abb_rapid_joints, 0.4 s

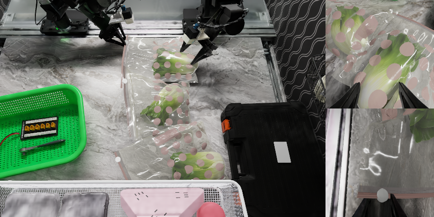R joints 69 68 18 -2 -1 -23, 94 -43 38, 20 60 -77, 97 -3 23, 31. L joints 5 52 21 -30 43 49, 207 212 91, 42 -64 -64, -82 -57 3, 62. Camera 677 113 716, -38 0 -92, 1 100 0
T_ROB_R: MoveAbsJ [69.5,67.5,18.3,-1.9,-1.0,-23.0], vmax, fine, tool0;
T_ROB_R: g_MoveTo 31.4;
T_ROB_L: MoveAbsJ [5.4,51.8,21.3,-30.3,43.2,49.3], vmax, fine, tool0;
T_ROB_L: g_MoveTo 62.2;

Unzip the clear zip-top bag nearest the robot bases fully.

T_ROB_R: MoveAbsJ [69.3,67.4,18.2,-1.3,-1.3,-22.9], vmax, fine, tool0;
T_ROB_R: g_MoveTo 17.7;
T_ROB_L: MoveAbsJ [5.2,52.7,20.7,-31.4,41.2,49.1], vmax, fine, tool0;
T_ROB_L: g_MoveTo 62.8;
